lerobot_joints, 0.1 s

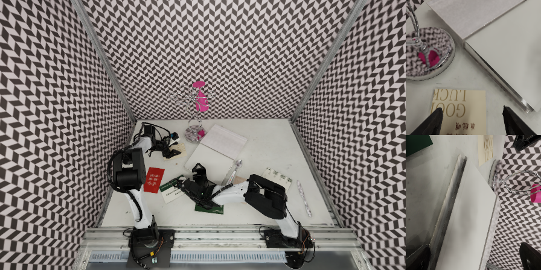R joints 69 122 71 4 55 -50, 296 94 60, 90 7 -43, 42 6 90, 93. L joints 6 116 80 -34 50 70, 442 224 79, 29 -74 -61, -94 -33 -6, 67. Camera -108 61 881, 63 1 -78, 0 -100 -1
{"right_j1.pos": 69.3, "right_j2.pos": 121.9, "right_j3.pos": 71.0, "right_j4.pos": 4.4, "right_j5.pos": 55.5, "right_j6.pos": -50.3, "right_grip.pos": 100, "left_j1.pos": 6.2, "left_j2.pos": 116.1, "left_j3.pos": 79.7, "left_j4.pos": -33.6, "left_j5.pos": 50.2, "left_j6.pos": 69.8, "left_grip.pos": 73}

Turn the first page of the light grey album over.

{"right_j1.pos": 69.4, "right_j2.pos": 121.6, "right_j3.pos": 71.2, "right_j4.pos": 4.2, "right_j5.pos": 55.5, "right_j6.pos": -50.2, "right_grip.pos": 100, "left_j1.pos": 6.2, "left_j2.pos": 116.3, "left_j3.pos": 79.7, "left_j4.pos": -33.8, "left_j5.pos": 50.1, "left_j6.pos": 69.8, "left_grip.pos": 73}
